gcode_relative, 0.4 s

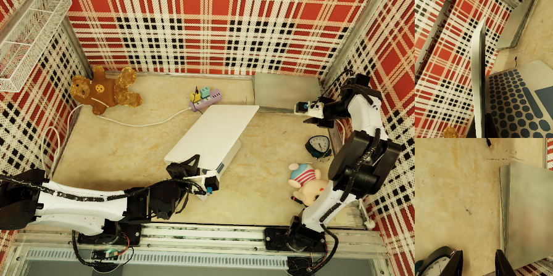R 401 -366 173, 41 39 -83, 91 -6 42, 34. L 181 27 227, 89 -45 -12, -31 -40 -86, 5. Camera -161 3 892, 53 -1 -85, 3 -100 3

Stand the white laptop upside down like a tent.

T2 G91 G1 X-1.0 Y-7.7 Z-0.2 A11.5 B-6.5 C5.5 S0.0
